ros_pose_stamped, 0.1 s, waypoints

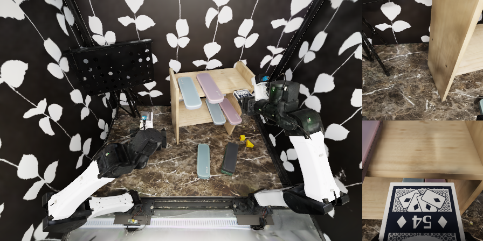R 329 -213 460, 87 17 -47, 20 -98 2, 63. L 215 188 389, 90 -7 -44, -7 -100 1, 88. Camera -138 79 887, 64 -2 -77, -1 -100 1
right_pose: {position: {x: 0.3288, y: -0.2127, z: 0.4597}, orientation: {x: -0.851, y: -0.091, z: -0.514, w: 0.046}}
right_gripper: {position: 0.0635}
left_pose: {position: {x: 0.2150, y: 0.1880, z: 0.3890}, orientation: {x: 0.848, y: -0.027, z: 0.528, w: 0.022}}
left_gripper: {position: 0.0882}

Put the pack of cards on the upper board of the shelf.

right_pose: {position: {x: 0.3341, y: -0.2115, z: 0.4823}, orientation: {x: -0.828, y: -0.080, z: -0.552, w: 0.053}}
right_gripper: {position: 0.0234}
left_pose: {position: {x: 0.2155, y: 0.1883, z: 0.3896}, orientation: {x: 0.850, y: -0.023, z: 0.527, w: 0.020}}
left_gripper: {position: 0.0884}
